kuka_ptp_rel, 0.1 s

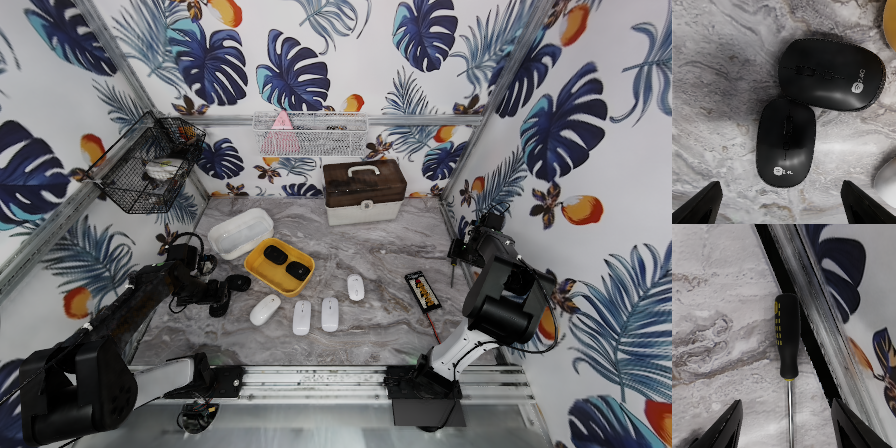R joints -29 104 73 -34 -3 -6, 371 -508 83, 37 -16 -92, -39 -92 0, 63. L joints 10 72 44 -51 1 7, 221 340 76, 16 1 -99, 6 -100 0, 88. Camera -56 -62 796, 63 0 -78, 0 -100 0

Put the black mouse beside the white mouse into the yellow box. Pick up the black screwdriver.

R: GRIP(63.0)
L: GRIP(88.2)
